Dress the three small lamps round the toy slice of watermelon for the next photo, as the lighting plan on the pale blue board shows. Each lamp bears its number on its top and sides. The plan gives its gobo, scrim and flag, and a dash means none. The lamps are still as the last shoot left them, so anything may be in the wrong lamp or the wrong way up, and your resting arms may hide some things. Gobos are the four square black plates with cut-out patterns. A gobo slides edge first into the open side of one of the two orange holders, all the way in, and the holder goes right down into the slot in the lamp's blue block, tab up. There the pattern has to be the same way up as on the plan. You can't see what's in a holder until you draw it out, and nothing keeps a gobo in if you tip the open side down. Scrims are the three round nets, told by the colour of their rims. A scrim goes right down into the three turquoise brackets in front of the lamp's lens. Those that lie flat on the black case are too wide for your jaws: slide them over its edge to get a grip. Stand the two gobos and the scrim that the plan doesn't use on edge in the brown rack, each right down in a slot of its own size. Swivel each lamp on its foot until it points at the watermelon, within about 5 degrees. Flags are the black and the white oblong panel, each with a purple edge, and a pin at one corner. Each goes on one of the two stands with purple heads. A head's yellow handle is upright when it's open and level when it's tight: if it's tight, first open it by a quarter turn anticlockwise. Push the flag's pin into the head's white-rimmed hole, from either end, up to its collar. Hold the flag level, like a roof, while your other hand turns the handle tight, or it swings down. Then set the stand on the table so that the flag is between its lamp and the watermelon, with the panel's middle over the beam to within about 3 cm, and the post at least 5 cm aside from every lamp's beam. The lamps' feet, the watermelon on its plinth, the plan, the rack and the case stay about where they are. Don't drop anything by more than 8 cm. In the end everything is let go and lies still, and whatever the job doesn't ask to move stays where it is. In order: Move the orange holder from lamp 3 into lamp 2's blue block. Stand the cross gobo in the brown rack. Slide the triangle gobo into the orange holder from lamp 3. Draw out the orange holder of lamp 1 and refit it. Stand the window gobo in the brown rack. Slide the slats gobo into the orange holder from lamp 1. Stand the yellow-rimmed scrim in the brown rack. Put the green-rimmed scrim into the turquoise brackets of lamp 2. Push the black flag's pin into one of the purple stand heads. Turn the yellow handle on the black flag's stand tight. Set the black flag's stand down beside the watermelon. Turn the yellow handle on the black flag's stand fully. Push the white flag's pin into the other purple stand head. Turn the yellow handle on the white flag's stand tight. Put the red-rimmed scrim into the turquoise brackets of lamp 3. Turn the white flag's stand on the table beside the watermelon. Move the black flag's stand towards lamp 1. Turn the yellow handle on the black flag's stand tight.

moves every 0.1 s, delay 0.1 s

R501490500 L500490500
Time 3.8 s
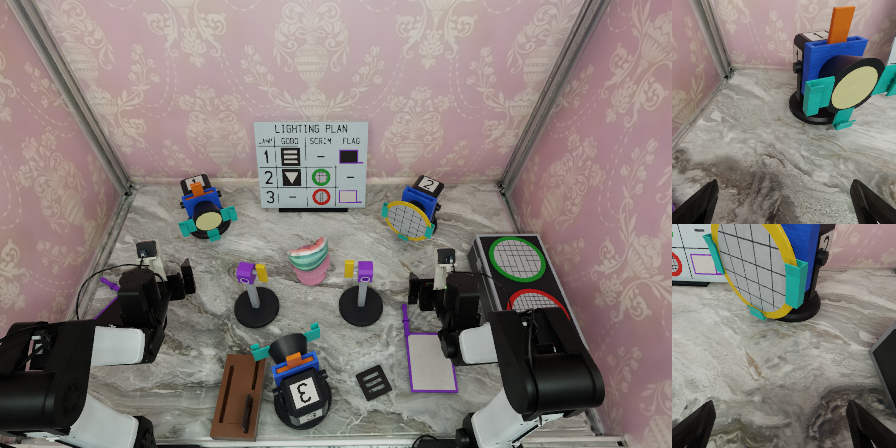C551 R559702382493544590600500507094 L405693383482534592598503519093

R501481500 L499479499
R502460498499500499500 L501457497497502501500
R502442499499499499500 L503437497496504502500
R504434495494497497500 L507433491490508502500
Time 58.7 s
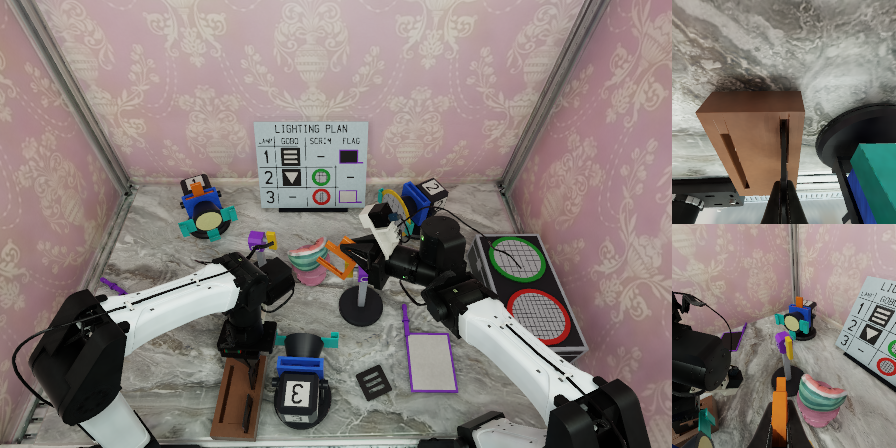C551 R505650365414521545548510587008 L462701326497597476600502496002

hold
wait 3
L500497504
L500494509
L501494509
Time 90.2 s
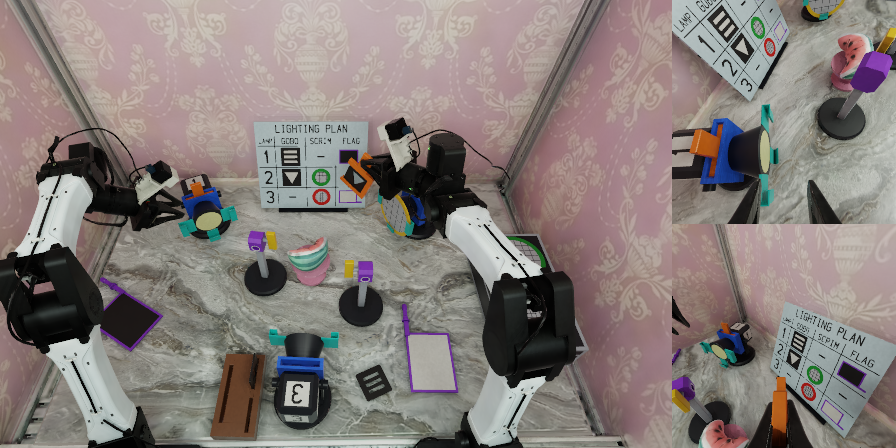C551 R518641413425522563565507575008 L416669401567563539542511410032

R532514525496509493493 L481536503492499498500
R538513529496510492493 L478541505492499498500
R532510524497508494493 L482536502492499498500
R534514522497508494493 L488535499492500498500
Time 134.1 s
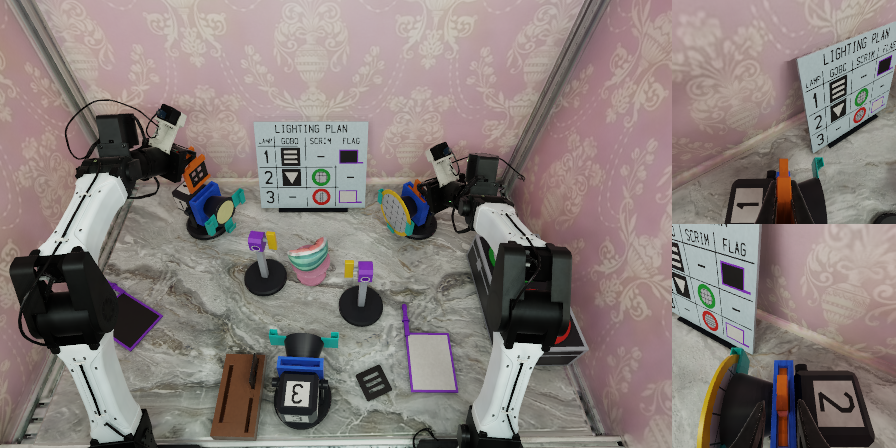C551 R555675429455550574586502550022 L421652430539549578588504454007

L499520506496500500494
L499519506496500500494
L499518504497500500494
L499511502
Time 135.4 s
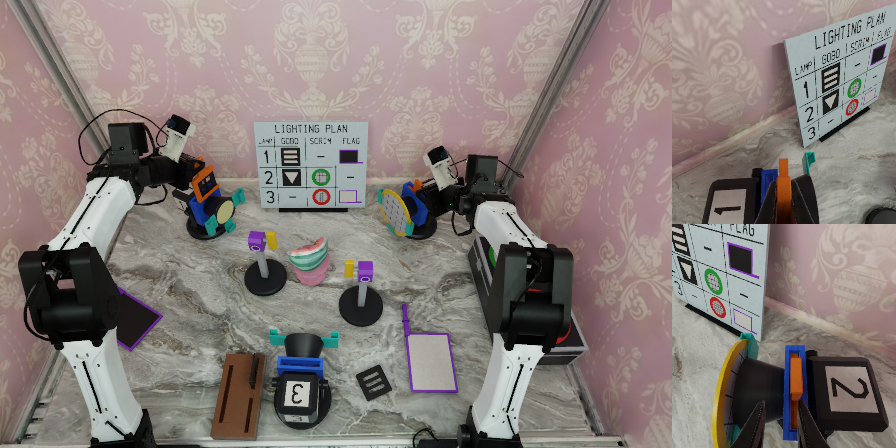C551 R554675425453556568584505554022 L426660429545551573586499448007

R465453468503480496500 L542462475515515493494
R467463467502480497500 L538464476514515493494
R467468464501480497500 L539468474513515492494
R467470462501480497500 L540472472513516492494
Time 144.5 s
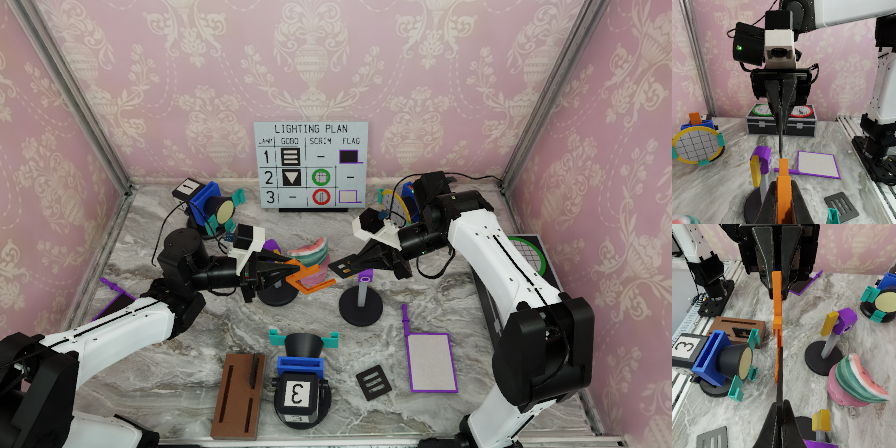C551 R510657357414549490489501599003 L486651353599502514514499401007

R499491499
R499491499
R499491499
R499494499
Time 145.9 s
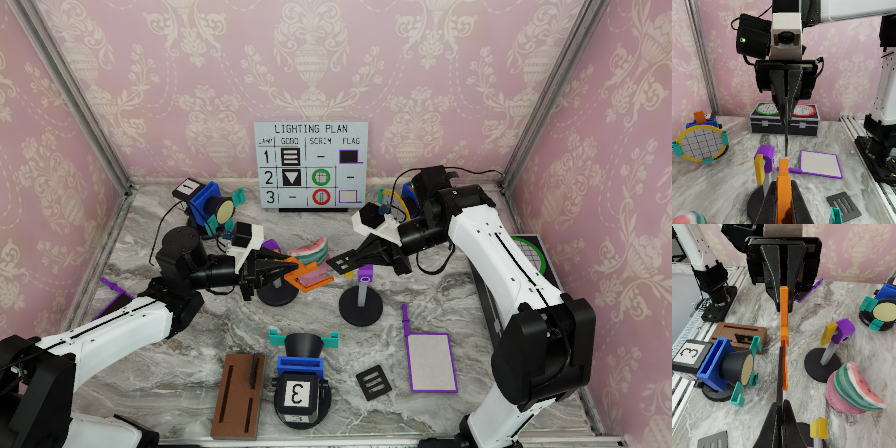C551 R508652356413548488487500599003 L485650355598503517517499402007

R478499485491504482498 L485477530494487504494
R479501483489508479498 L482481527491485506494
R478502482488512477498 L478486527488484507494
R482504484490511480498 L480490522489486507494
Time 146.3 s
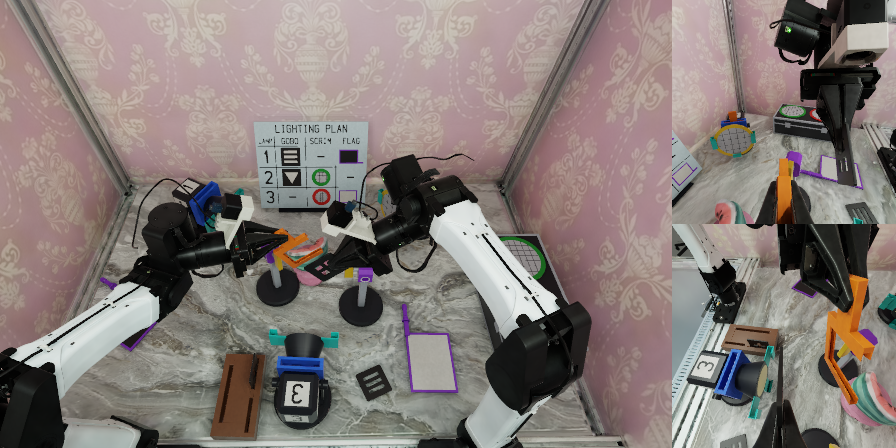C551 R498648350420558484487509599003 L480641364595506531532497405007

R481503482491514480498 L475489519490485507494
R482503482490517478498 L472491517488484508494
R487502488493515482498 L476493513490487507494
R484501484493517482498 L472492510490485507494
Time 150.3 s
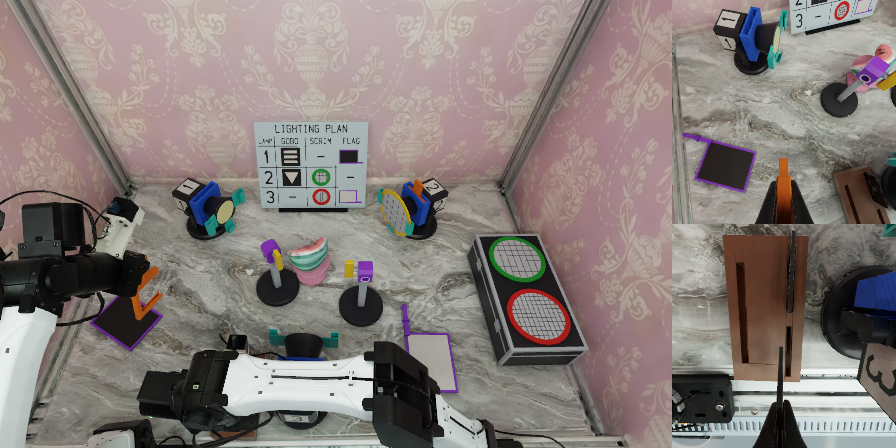C551 R459692302497598517600503499003 L418650353515577562597501476007

R502510508510503498498
R502508508509502498498
R503506508509501498498
R503505508509501498498
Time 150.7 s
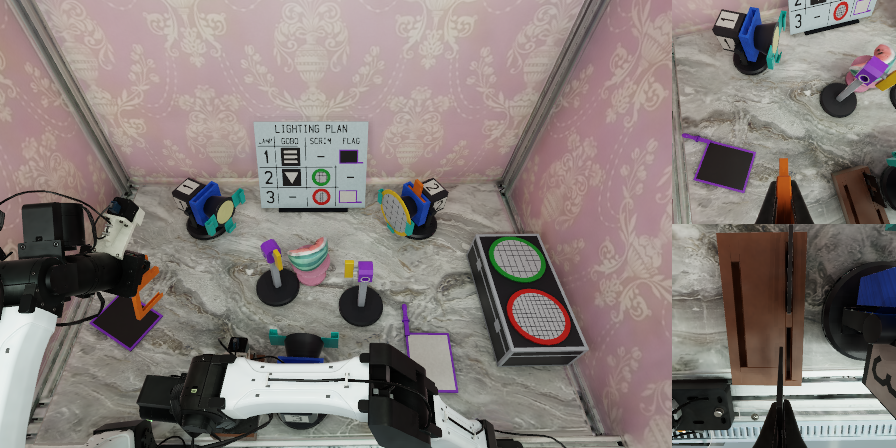C551 R459694302498598518600503497003 L418650353515577562597500476007

R503505508509501498498
R503505508509501498498
R503504507508501498498
R502503506507500499498
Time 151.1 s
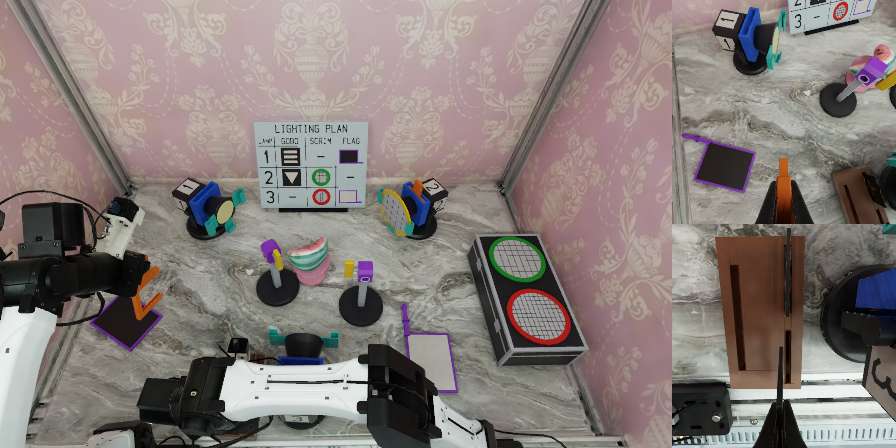C551 R459695302499598521600502497003 L418650353515577562597500476007

R501500506505500500498
R501499504
R500497503
R500497501
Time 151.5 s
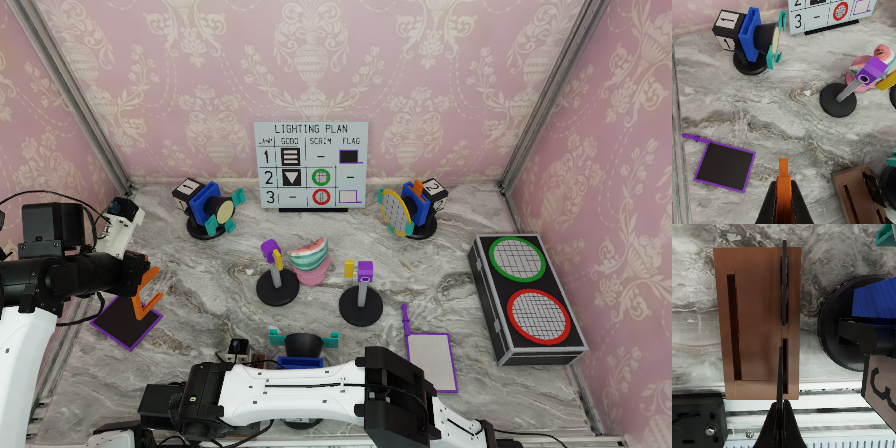C551 R460696304500597526600501497003 L418650353515577562597500476007

R500497500
R500497499
R500497499
R500498499
R500497499
R500498499
R500498499
R500498499
R500498499
R502500501499500500498
R503502503499501499498
R503503504
R502501504
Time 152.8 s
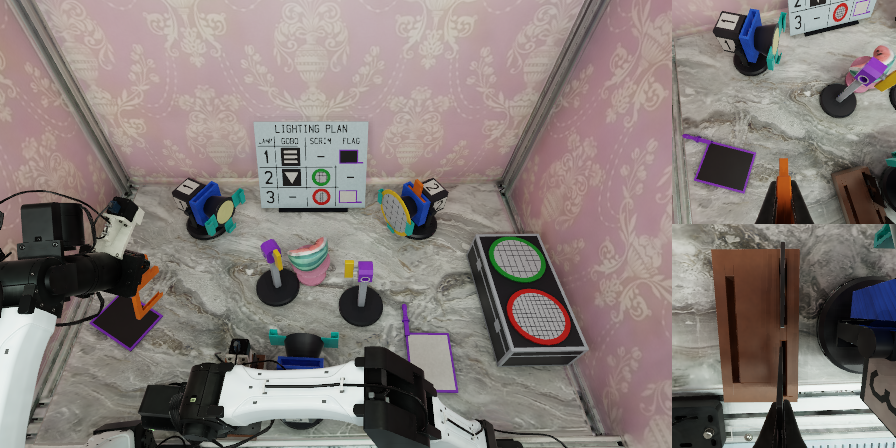C551 R460696304500596526600500497003 L418650353515577562597500476007

R502501502
hold
hold
hold
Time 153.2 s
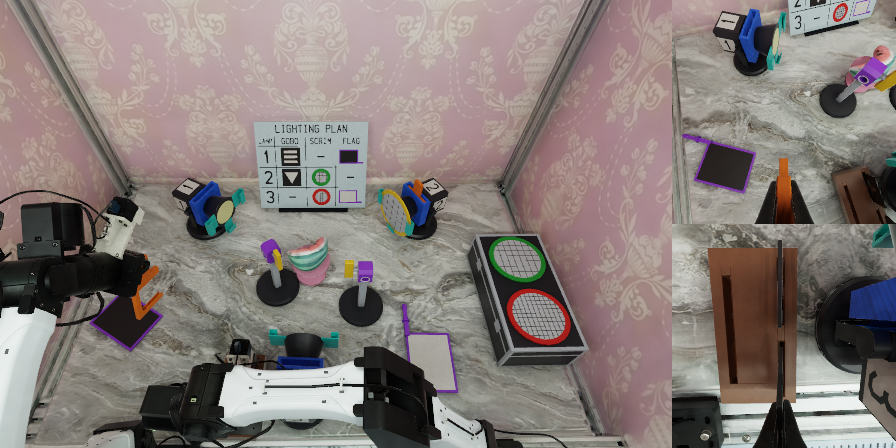C551 R460697304501596526600500497003 L418650353515577562597500476007

hold
hold
hold
hold
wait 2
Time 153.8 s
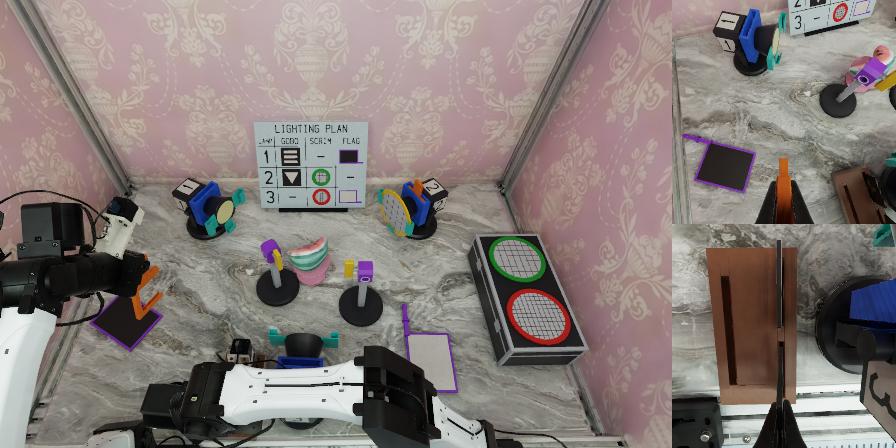C551 R460697304501597526600500496003 L418650353515577562597500476007

hold
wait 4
R500503500
R500505501
R500505501
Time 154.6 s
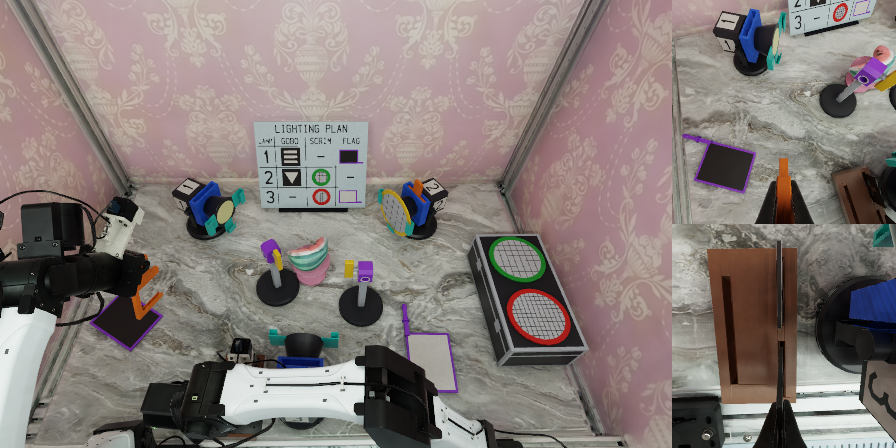C551 R461697304501597526600500496003 L418650353515577562597500476007

R499503501
hold
hold
hold
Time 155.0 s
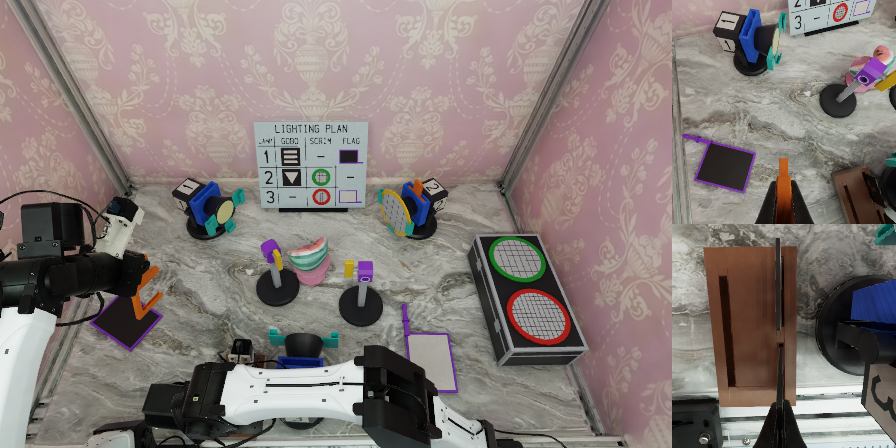C551 R461698304501597526600500496003 L418650353515577562597500476007

hold
R499503500
R500506500
R500507500
R500509500
R499508500
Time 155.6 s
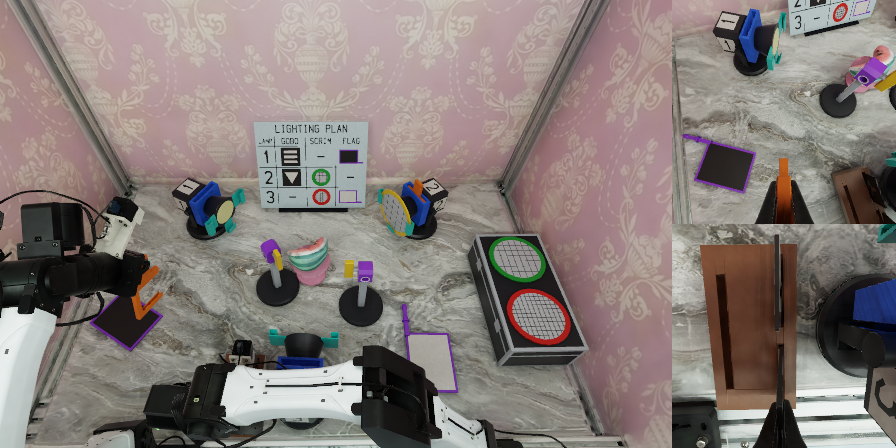C551 R461699304501597526600500496003 L418650353515577562597500476007

R499508500
R499506500
R499504500
R499503500
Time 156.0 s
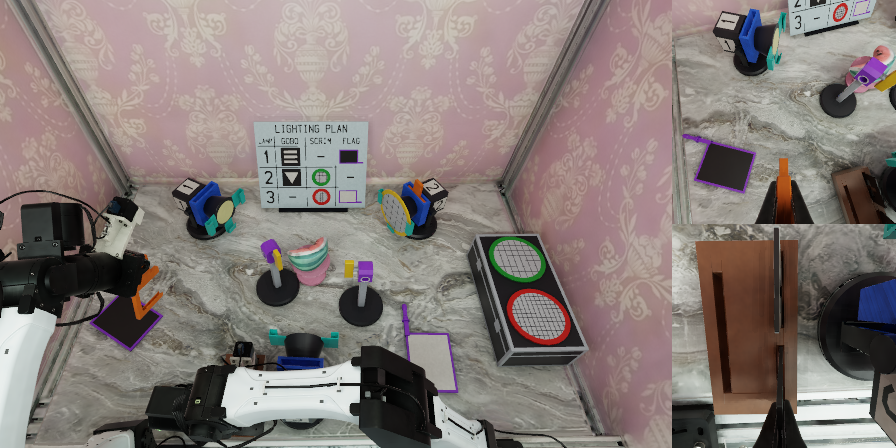C551 R461701304500597526600501496003 L418650353515577562597500476007

R500503500
R500502500
R500502500
R500502500
R500502500
R500502500
R500502500
R500502500
R500502500
R500502500
R500499494
R499496488500499499498
R499496488
R499496491499500500498
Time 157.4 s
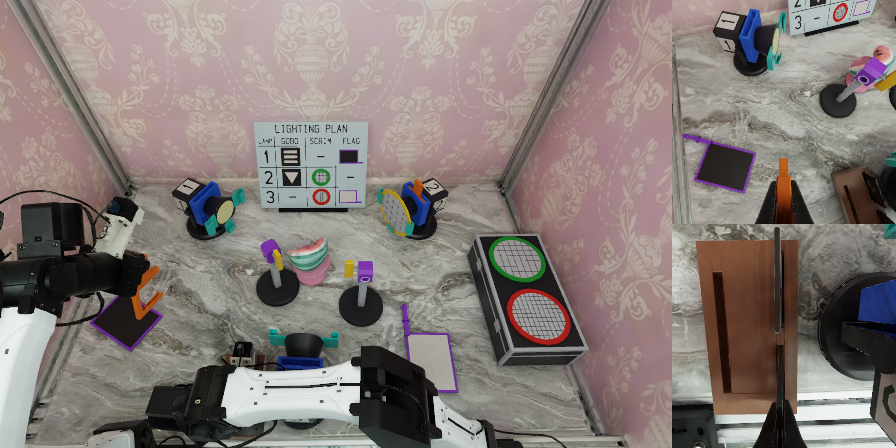C551 R461701304501597526600500496003 L418650353515577562597500476007

R499498493498501500498
R499501496494501500498
R499502498490501500498
R499504500487500501498
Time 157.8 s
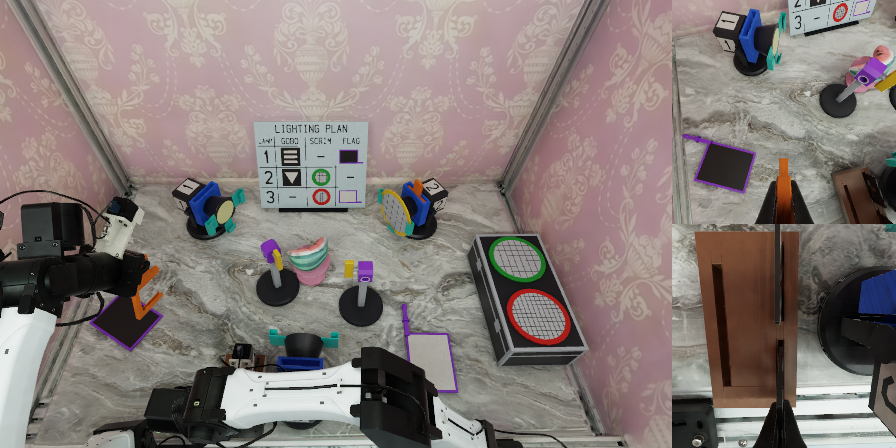C551 R461701303501597523600500497003 L418650353515577562597500476007

R498506500484500501498
R498508499485499501498
R498509498486499500498
R498508497489498500498
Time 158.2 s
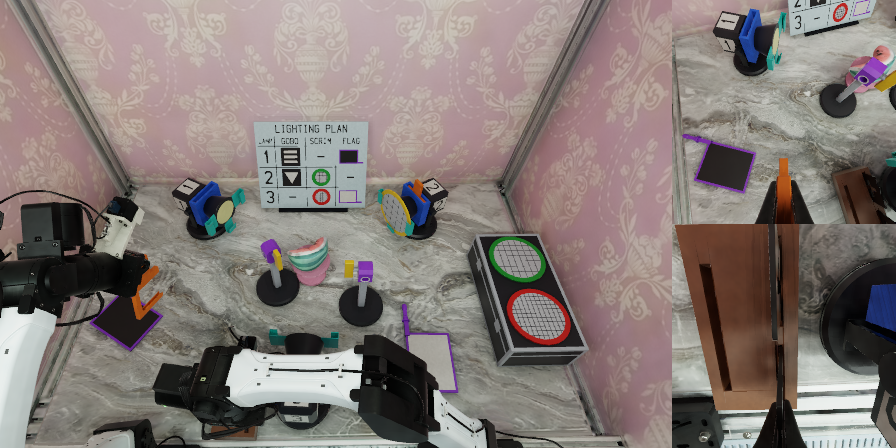C551 R461701305500599510600501495003 L418650353515577562597500476007

R499510497490498499498
R499512498490498499498
R498511498493499499498
R498509497495499499498
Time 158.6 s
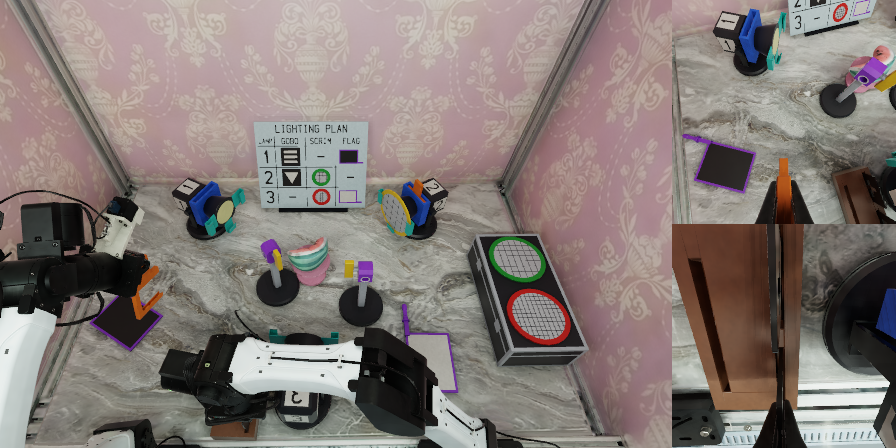C551 R461703305499600501600501496003 L418650353515577562597500476007

R499507496497499499498
R499506496
R499506497
R499506497
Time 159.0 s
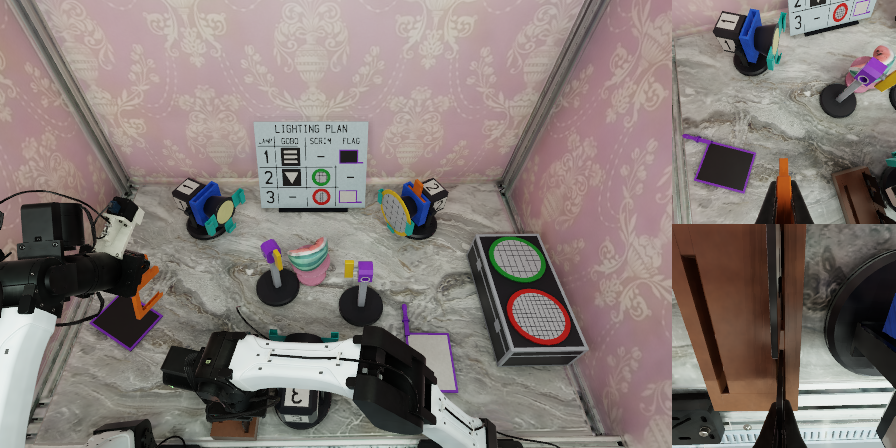C551 R461704305499600499600501496003 L418650353515577562597500476007

R499505498
R499504498
R499501498
R499499498
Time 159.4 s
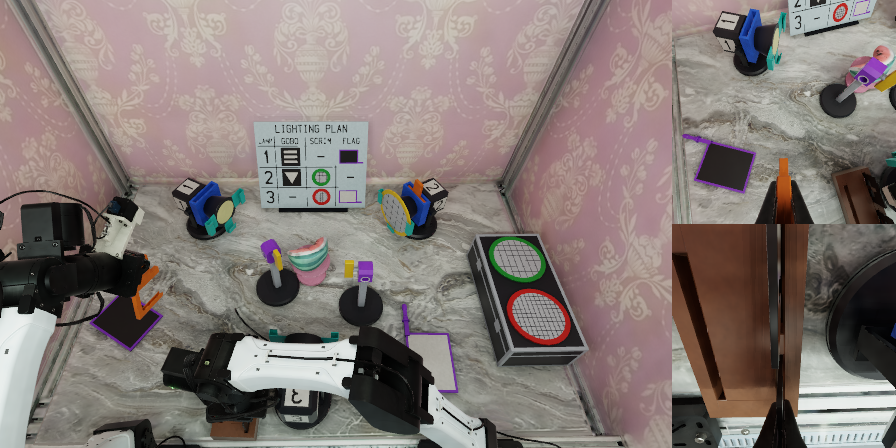C551 R461705305500600499600500496003 L418650353515577562597500476007

R499499499
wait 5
R499501500502500500498
R499503501504499500498
R500503501504500500498
R500503502503500500498
R500503502503500500516
R500503502503500500516
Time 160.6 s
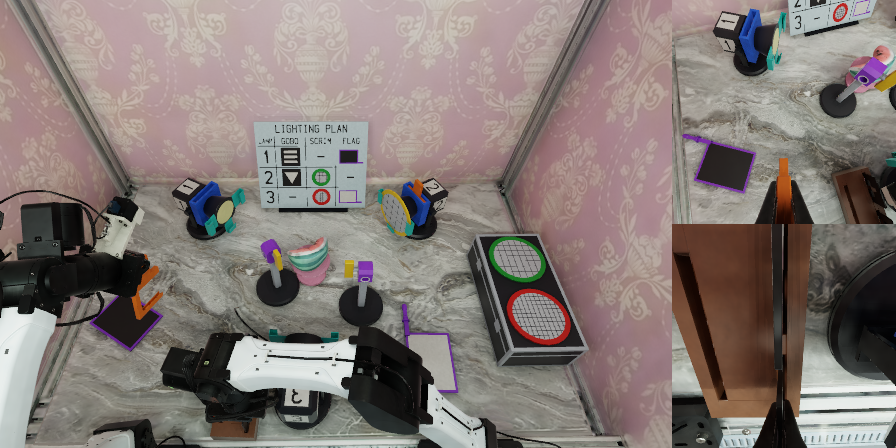C551 R460705305500600498600500496004 L418650353515577562597500476007

R501503502503500500512
R501503502503500499500
R502503501503500499500
R503503501
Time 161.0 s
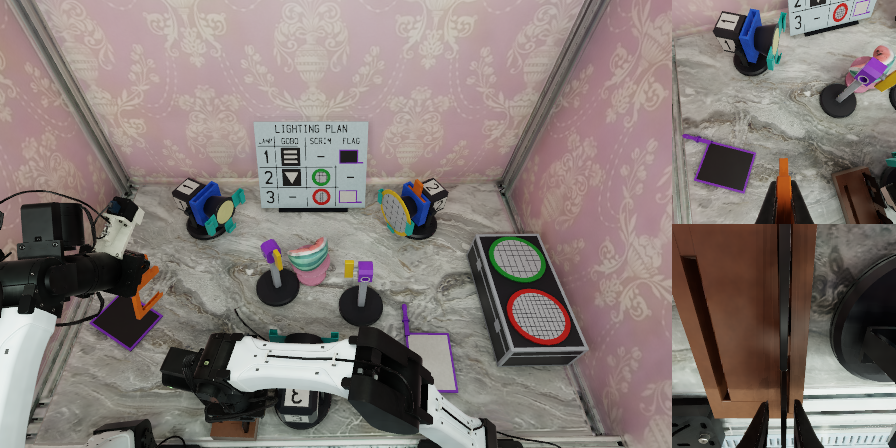C551 R460705305499600500600501496017 L418650353515577562597500476007

R503493500
R502482500
R502465503501500500500
R501449506501499502500
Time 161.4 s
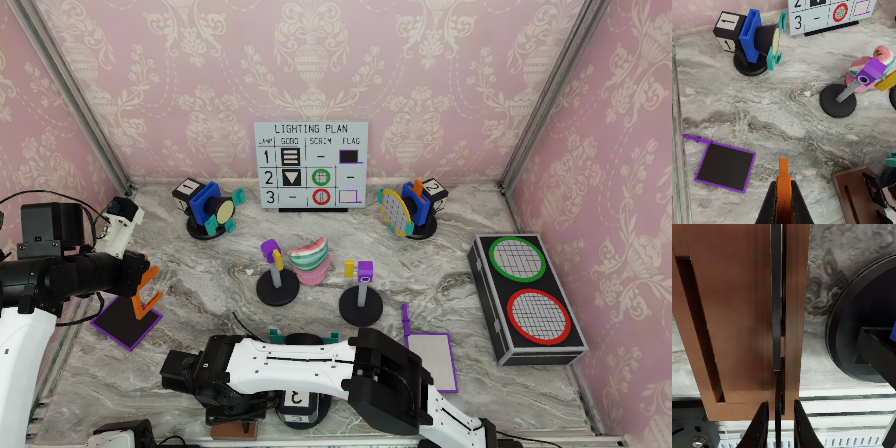C551 R460704305501600501600499497017 L418650353515577562597500476007

R505438513501495504500
R512433518501492506500
R521429524503486507500
R526423531504482510500
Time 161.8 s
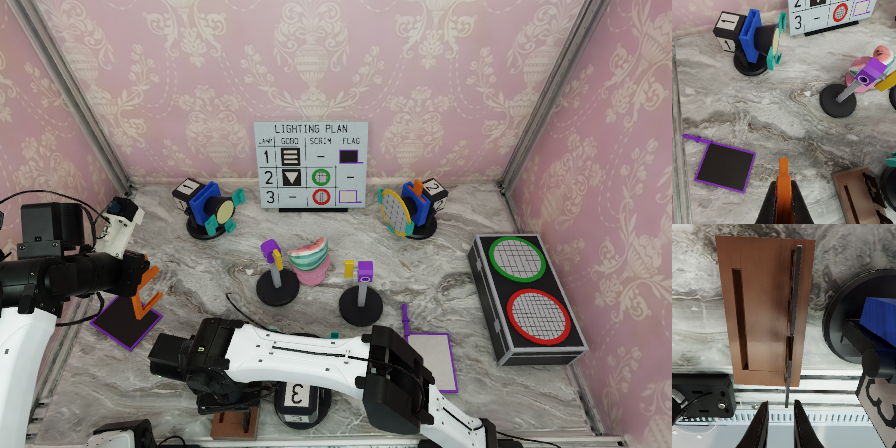C551 R460691308497600502600503502017 L418650353515577562597500476007

R529425533505478511500
R530431532506475511500
R532443528507473509507
R532450525507472508507
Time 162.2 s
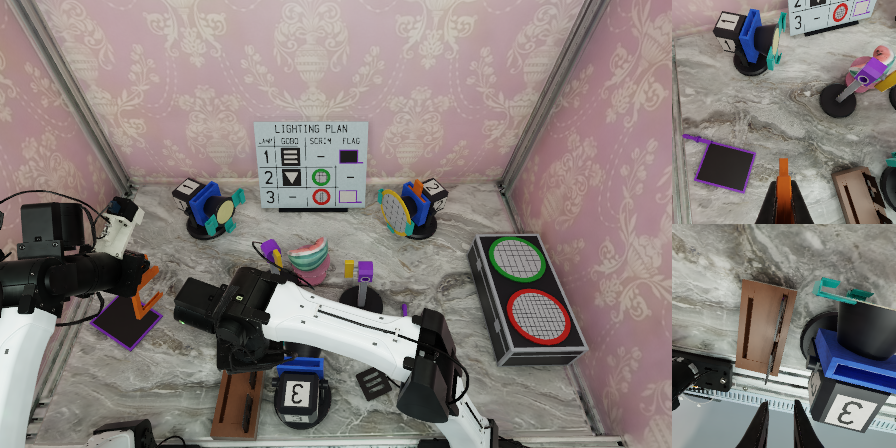C551 R467673318489599505598510520019 L418650353515577562597500476007

R533457522508471507509
R535464519507471506506
R535471516507470504508
R534475514507470503505
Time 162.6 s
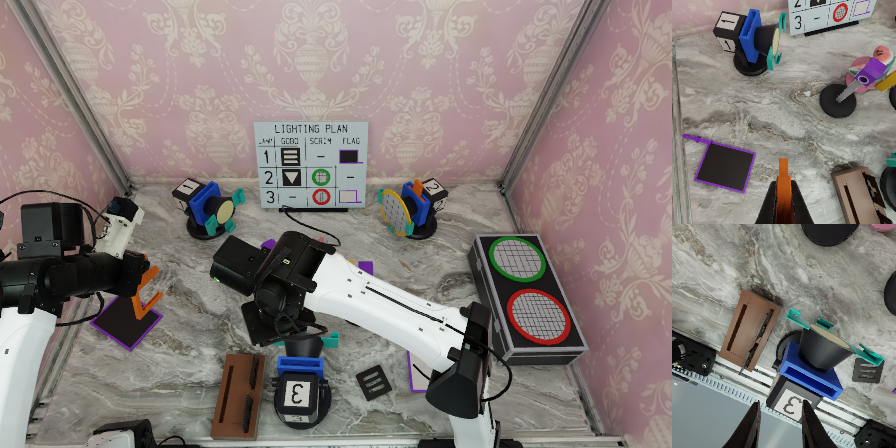C551 R477662327483598509589512544030 L418650353515577562597500476007

R533480512506470503508
R533483510506470503506
R533487509506470502508
R531489507506469503505
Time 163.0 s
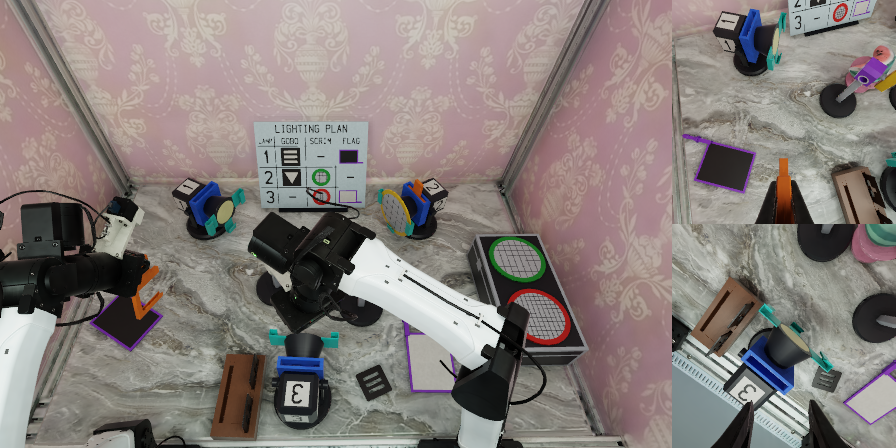C551 R489659332482598510575508565040 L418650353515577562597500476007

R529493506506469503508
R528495505505469503506
R527498504505469504508
R526501503505469504505
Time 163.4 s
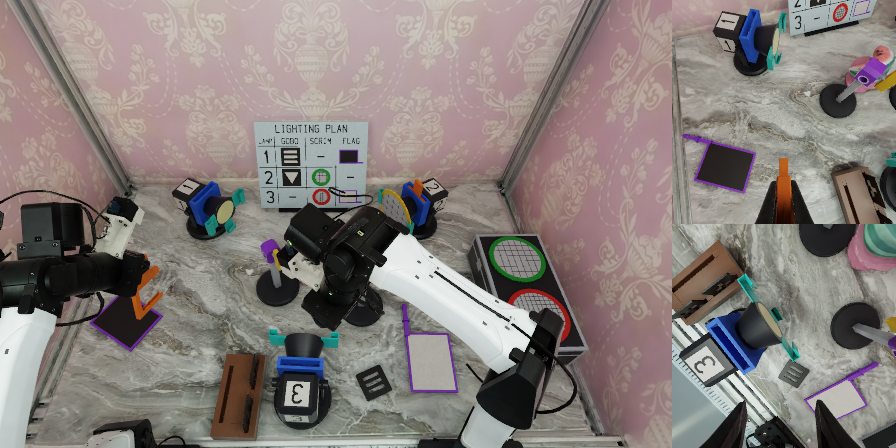C551 R500660335483598508556503583050 L418650353515577562597500476007

R525505501504469504508
R524506500504469505506
R523511499503469505509
R523514497503469505506
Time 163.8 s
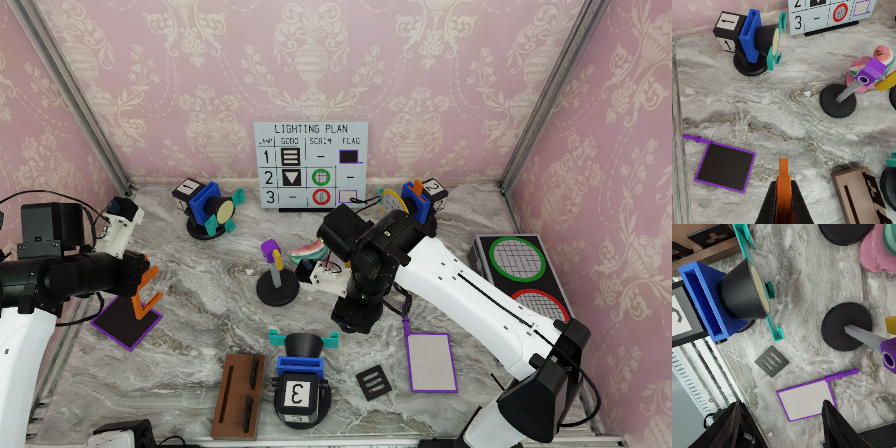C551 R511666335484599504532501595060 L418650353515577562597500476007

R521517495503468506509
R520520494502468507506
R518523493502469508510
R517526492501471508507
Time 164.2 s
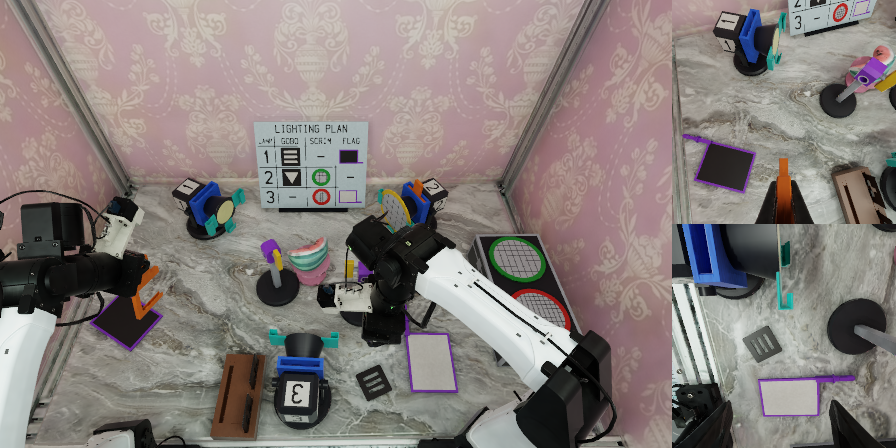C551 R521675334485599499506502600071 L418650353515577562597500476007

R509519493502476508500
R506520493502478509500
R505523492502479510500
R508527491501481510500
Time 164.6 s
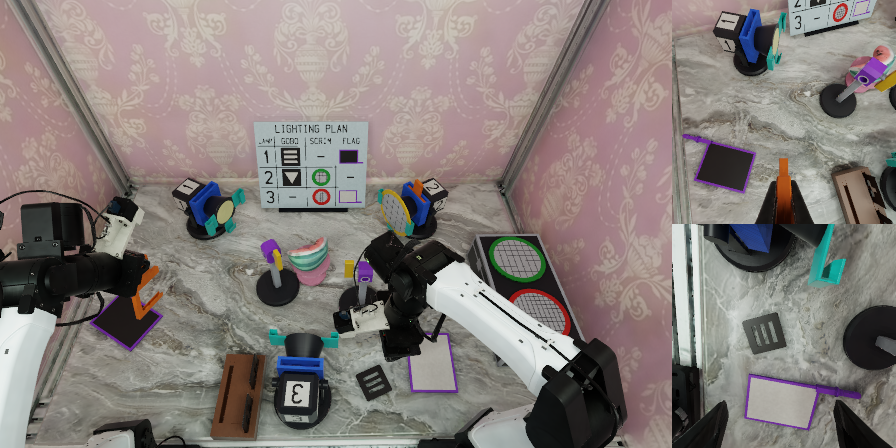C551 R527685331484599494483503599076 L418650353515577562597500476007

R505529491501483509500
R500526494502485510500
R496523495502487510500
R495518497502490510500
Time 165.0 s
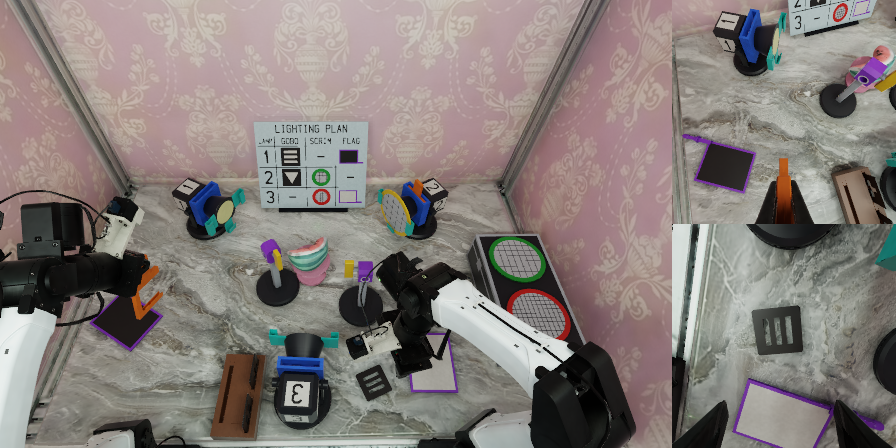C551 R531697327483598490468504595076 L418650353515577562597500476007

R494510499502493509500
R493507499502495508500
R492506499501497507500
R492506498500498506500
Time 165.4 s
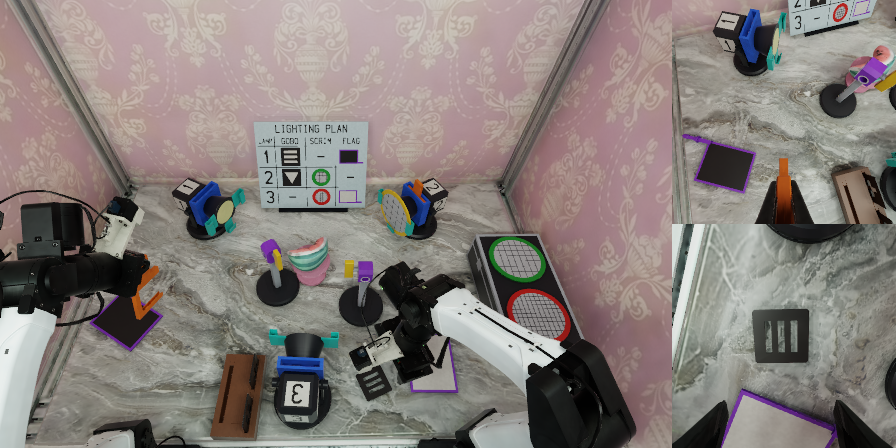C551 R531702327481598490462502592076 L418650353515577562597500476007

R492505497500498506500
R493505497499498506500
R493506495498498505500
R493506495498498505500
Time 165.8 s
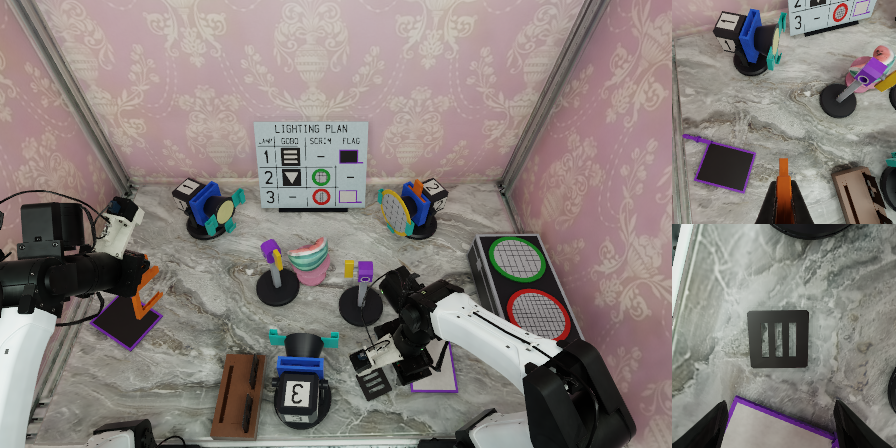C551 R531705327480598492461500592076 L418650353515577562597500476007

R493506495498498505500
R493503495498498505500
R493500495498498505500
R493499495498498505500
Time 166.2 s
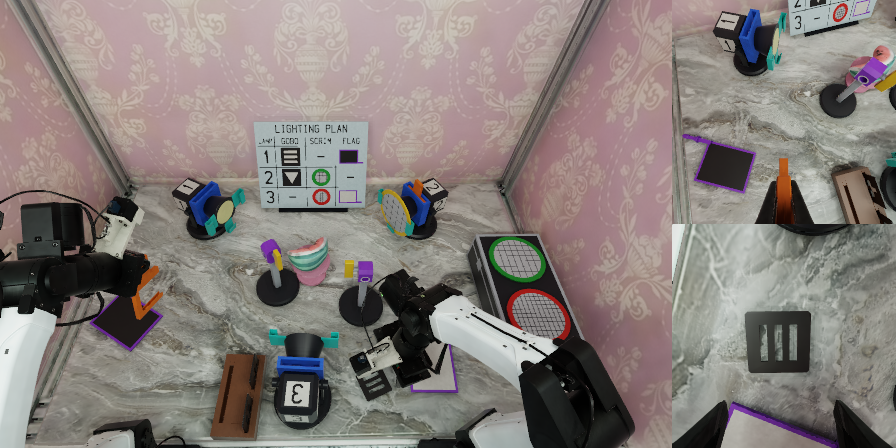C551 R531707327479598492461499592076 L418650353515577562597500476007

R494499494497499504500
R494498494497499504500
R494498494497499504500
R495498495497499503500
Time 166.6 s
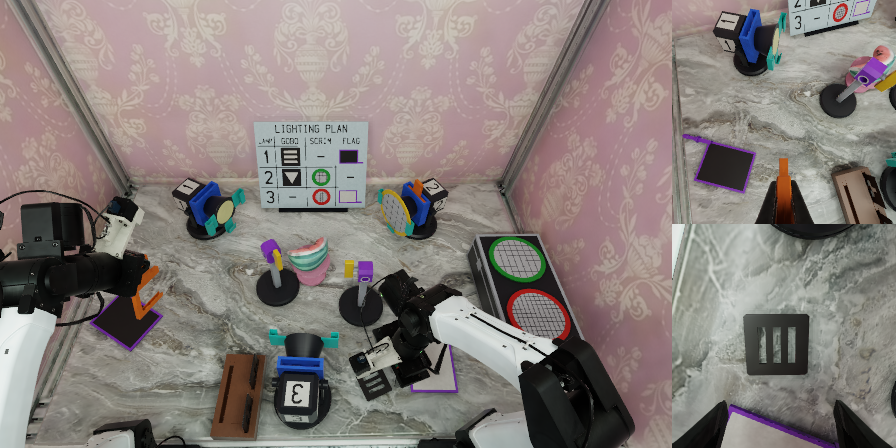C551 R530707327478597492461499592076 L418650353515577562597500476007

R497499496498499502500
R499499497
R500500498
hold
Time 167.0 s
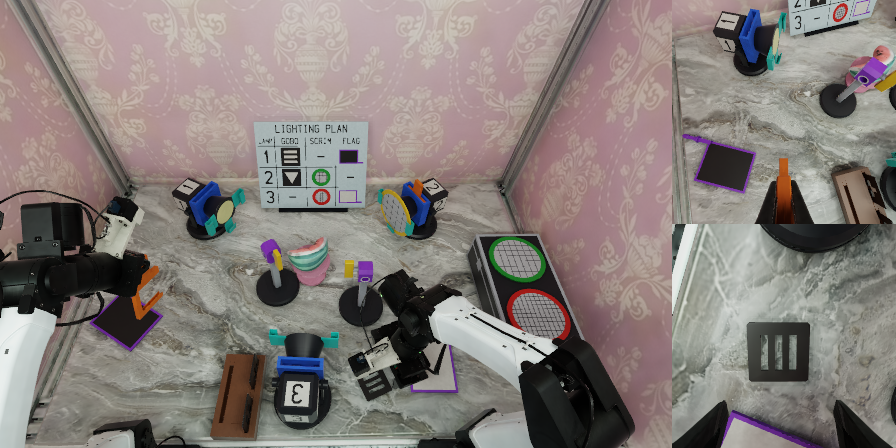C551 R529707326476596490460499592076 L418650353515577562597500476007

hold
hold
hold
hold
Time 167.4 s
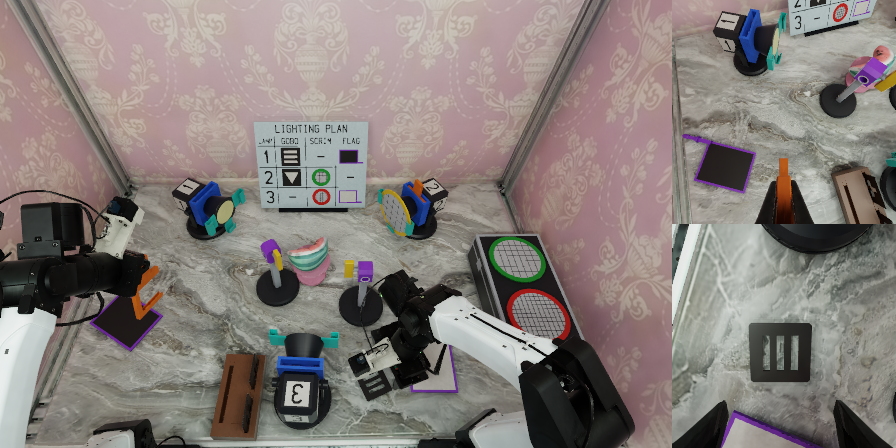C551 R529707326476596490460500592076 L418650353515577562597500476007

hold
R498508499
R496515497
R497514498
R496514502501502501500
R495512506502503502500
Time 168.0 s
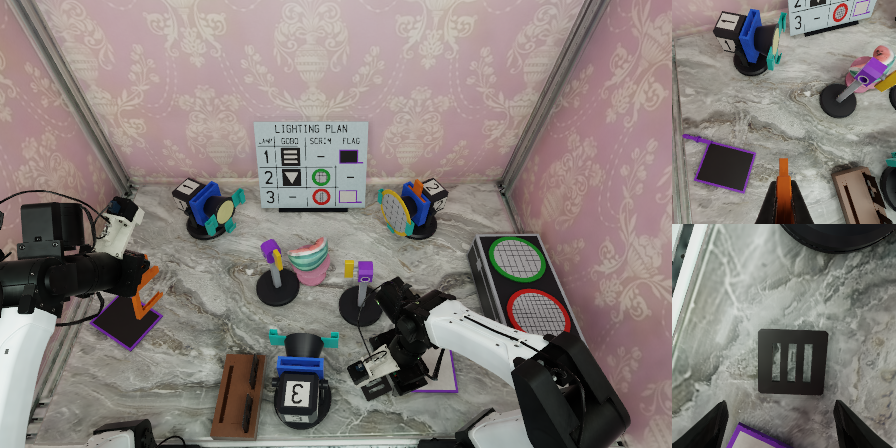C551 R529710323477597487457502590076 L418650353515577562597500476007

R495514505501503501500
R494512503501503501500
R494508504502502502500
R495507504502503502500
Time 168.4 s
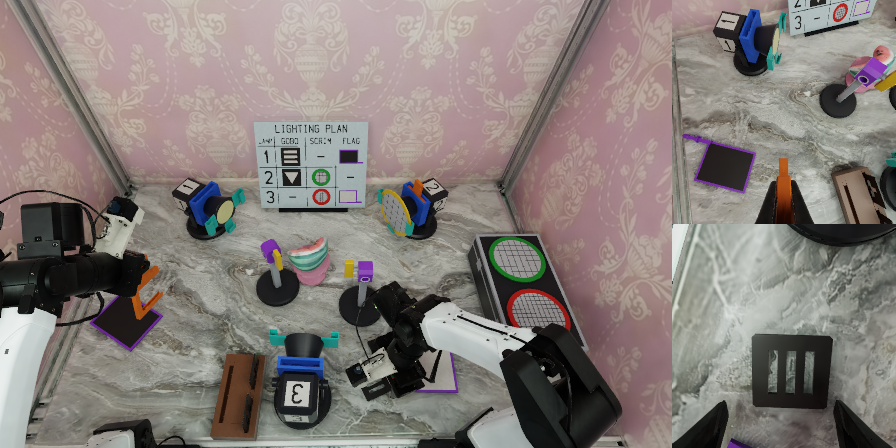C551 R528714323477597487458502591076 L418650353515577562597500476007

R496508505501503502500
R496509504501503501500
R496509503
R496505503
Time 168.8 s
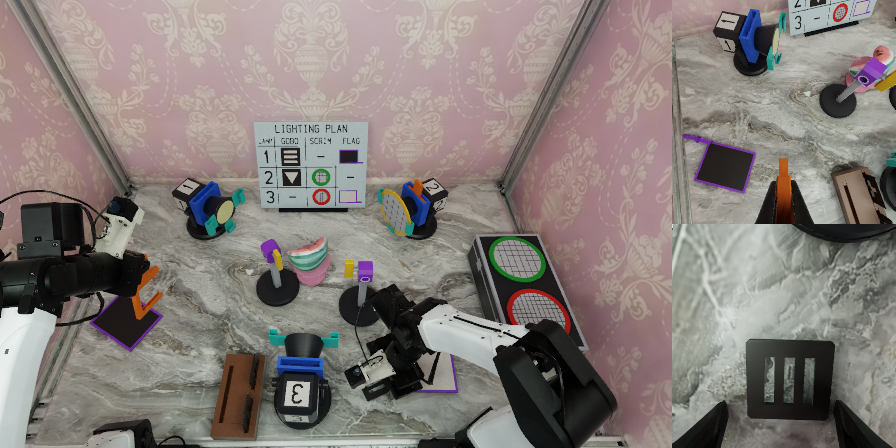C551 R528717323477596487458502591076 L418650353515577562597500476007

R497503503
R499503502
R499503502
R500503501
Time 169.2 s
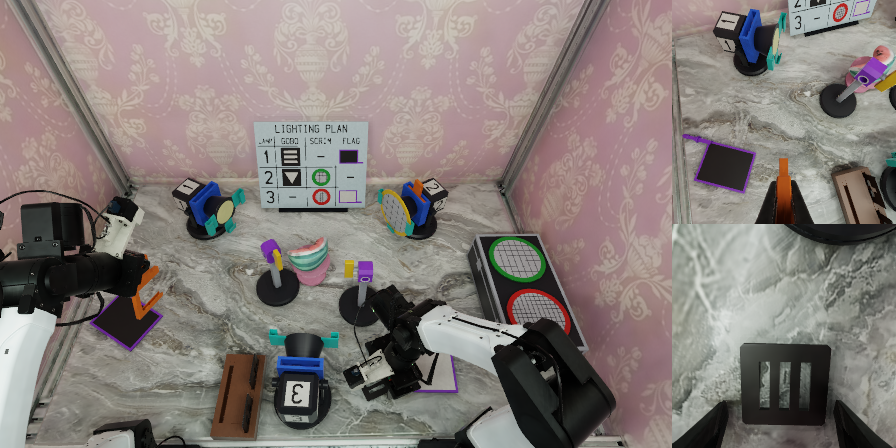C551 R527717324476596489458500591076 L418650353515577562597500476007

R500503501
R500503501
R499503501
R500503501
R501503500
R501503500
R501503499
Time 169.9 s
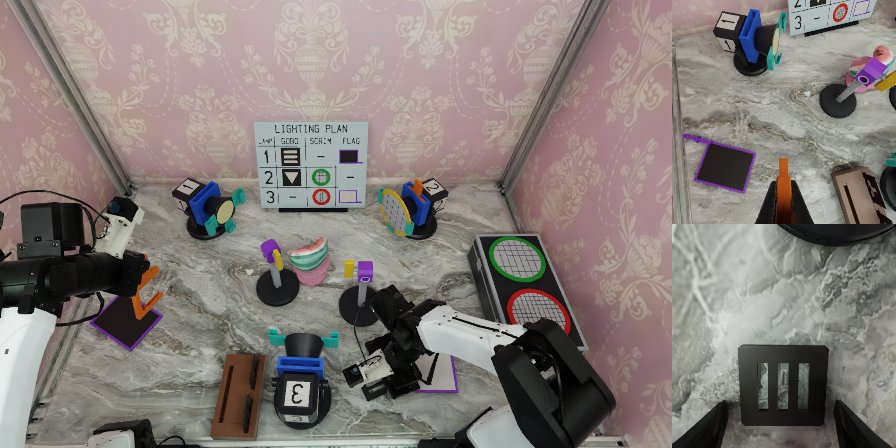C551 R527717324475596489459500591076 L418650353515577562597500476007

R502503499
R502503499500500499460
R502503499500500499460
R502503500500500499460
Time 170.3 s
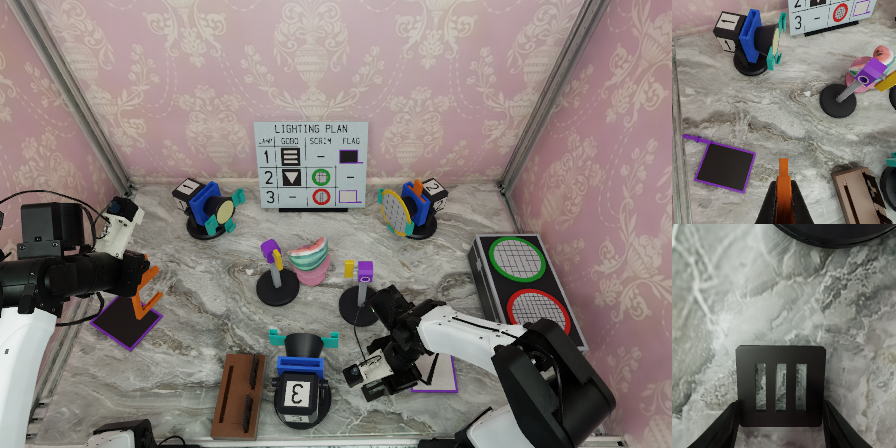C551 R527717324475596488460500592059 L418650353515577562597500476007

R502503500500500499460
R503503500500500499460
R503498500
R503492500
R502482500
R502472501
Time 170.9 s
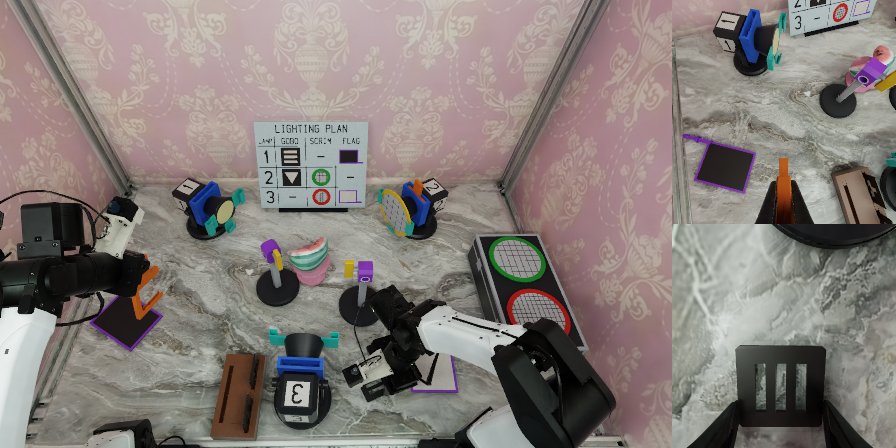C551 R527717324475596488460501592059 L418650353515577562597500476007

R501465503
R498461507
R499471505
R501481502
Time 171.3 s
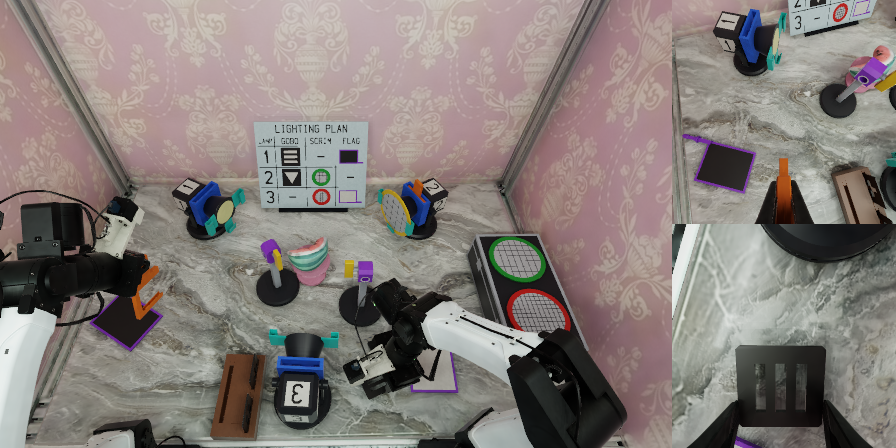C551 R527710324475596488460501592059 L418650353515577562597500476007

R501487502
R500488504
R499488506503500501490
R498488507504500501490
